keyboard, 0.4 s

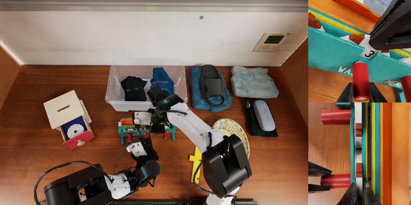R -21 717 258, -39 92 -3, -9 0 100, 6. L -22 752 209, 12 34 93, 86 -50 7, 16. Camera 820, 1 88 47, 100 -1 0

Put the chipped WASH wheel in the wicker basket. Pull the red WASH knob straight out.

R> x6 L> d2 s10 x11
